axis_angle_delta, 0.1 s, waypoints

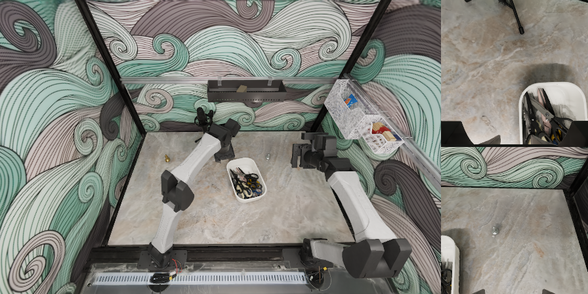R 338 -303 218, 75 0 -66, 1 -100 1, 73. L 380 36 177, 42 -1 -91, 20 -97 10, 40. Camera -124 62 878, 65 -1 -76, -1 -100 0

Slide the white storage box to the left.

right position: 0.0 0.0 0.0
left position: -0.2 -1.8 -1.7; rotation: -0.08 0.97 0.22 3.3; gripper: 4.0
